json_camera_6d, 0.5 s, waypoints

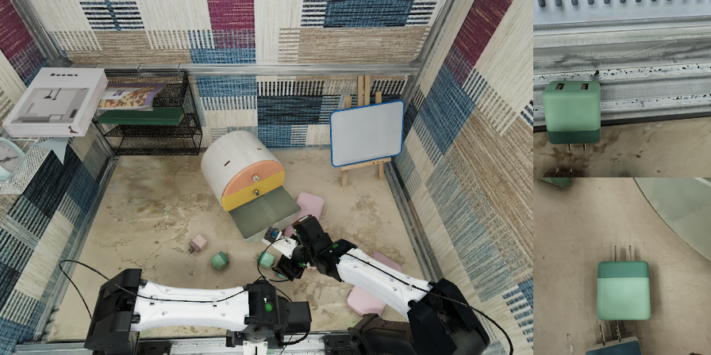R 40 239 844, -56 28 78, 46 -69 57, 68. L -32 392 701, -10 63 77, -99 -8 -7, 79. Camera 889, 0 -63 -78
{"right": {"position": [0.040, 0.239, 0.844], "rotation": [-0.695, -0.673, -0.254, 0.456, -0.685, 0.568], "gripper": 0.068}, "left": {"position": [-0.032, 0.392, 0.701], "rotation": [-0.017, 0.772, -0.635, -0.995, -0.078, -0.068], "gripper": 0.079}}

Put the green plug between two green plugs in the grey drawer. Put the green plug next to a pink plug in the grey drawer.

{"right": {"position": [0.039, 0.236, 0.844], "rotation": [-0.690, -0.673, -0.265, 0.456, -0.689, 0.563], "gripper": 0.069}, "left": {"position": [-0.008, 0.388, 0.697], "rotation": [-0.034, 0.778, -0.628, -0.999, -0.027, 0.019], "gripper": 0.080}}
